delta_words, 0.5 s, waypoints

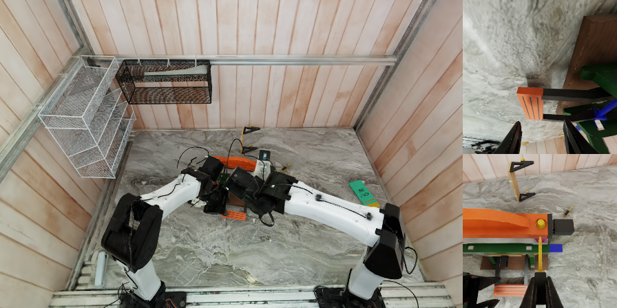R 94 669 426, 11 67 73, 99 0 -15, 10. L -18 822 416, 43 90 6, 17 -14 98, 44. Camera 887, 0 78 63, 100 0 0

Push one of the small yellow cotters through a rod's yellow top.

R right 1 up 1 tipaway 0 close 10 L right 2 down 3 near 10 tipnear 4 open 1
